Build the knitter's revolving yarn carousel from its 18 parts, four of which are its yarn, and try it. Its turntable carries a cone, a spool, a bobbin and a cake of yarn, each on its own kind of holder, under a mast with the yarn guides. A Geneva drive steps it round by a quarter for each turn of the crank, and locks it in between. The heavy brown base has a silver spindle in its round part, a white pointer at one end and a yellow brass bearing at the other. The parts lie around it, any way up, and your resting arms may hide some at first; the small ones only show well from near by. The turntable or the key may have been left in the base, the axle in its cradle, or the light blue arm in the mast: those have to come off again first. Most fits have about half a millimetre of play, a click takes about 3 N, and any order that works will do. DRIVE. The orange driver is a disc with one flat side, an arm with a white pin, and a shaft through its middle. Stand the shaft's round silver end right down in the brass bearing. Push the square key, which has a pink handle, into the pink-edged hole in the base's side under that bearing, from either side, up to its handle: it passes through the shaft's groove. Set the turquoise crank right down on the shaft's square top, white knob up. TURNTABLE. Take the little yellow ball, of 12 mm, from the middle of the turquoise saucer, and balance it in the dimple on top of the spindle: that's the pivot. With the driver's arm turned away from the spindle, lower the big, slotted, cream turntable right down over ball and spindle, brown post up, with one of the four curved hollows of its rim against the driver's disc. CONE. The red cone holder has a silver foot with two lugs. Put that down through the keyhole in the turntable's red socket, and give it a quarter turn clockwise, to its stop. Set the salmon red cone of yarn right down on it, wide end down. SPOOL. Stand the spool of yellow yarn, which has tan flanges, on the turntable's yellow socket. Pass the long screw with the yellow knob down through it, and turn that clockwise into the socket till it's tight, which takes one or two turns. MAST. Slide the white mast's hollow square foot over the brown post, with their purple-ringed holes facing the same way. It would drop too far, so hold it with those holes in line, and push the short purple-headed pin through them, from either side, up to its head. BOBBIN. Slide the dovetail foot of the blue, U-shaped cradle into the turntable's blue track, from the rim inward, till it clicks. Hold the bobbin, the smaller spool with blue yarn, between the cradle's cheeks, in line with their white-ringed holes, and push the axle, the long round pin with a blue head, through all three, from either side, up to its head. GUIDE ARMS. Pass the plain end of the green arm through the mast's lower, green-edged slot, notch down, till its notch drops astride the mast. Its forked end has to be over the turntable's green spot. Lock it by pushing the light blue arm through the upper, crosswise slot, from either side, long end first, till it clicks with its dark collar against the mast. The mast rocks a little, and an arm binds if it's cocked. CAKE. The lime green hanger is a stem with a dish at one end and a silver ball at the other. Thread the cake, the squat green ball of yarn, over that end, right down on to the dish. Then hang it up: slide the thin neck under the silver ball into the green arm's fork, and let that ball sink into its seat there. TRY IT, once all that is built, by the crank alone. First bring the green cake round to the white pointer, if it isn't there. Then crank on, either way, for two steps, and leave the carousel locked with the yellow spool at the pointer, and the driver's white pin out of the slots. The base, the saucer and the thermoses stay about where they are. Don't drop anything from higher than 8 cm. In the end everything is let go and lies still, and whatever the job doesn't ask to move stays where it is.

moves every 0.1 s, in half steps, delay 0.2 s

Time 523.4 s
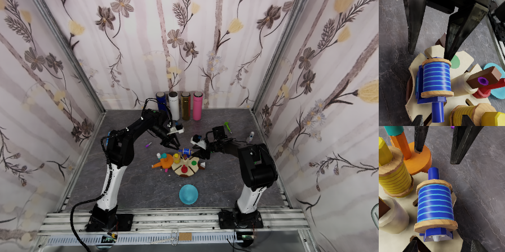C550 R504695367418556515518499598047 L475689370570562464489460409035

R553438518498520506500 L415526529509478541500
R535450513500514506500 L405522534514470543500
R516466505498506506500 L398510542522462546500
R500484496496500506500 L396502545528456547500
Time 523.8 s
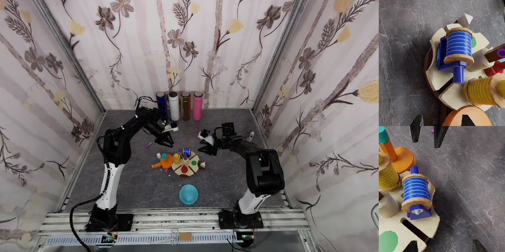C550 R513687371420555525528496596047 L466692374565569470500459409035

R497490494494498505500 L396500549530452545500
R495488494496498506500 L396506547528450545500
R495488494496498506500 L394510545527448542500
R494488496 L392510541527446540500
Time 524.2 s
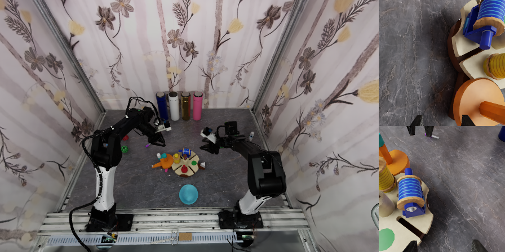C550 R515685371421554527530496595047 L454693376557581486522468408035

R494490498 L390506539527444540500
R496492498 L391500537529444537500
R498496498 L393496533529444535500
L415492531524456528500
